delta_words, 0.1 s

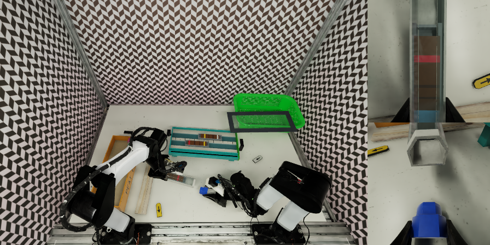R 112 858 297, -83 50 26, 30 1 95, 37. L -73 788 346, 32 94 -8, -23 0 -97, 37. Camera 883, 0 77 63, 100 -1 0

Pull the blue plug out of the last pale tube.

R left 4 down 4 away 2 tipaway 1 ccw 1 tipleft 1 close 13 L right 0 tipaway 0 close 12
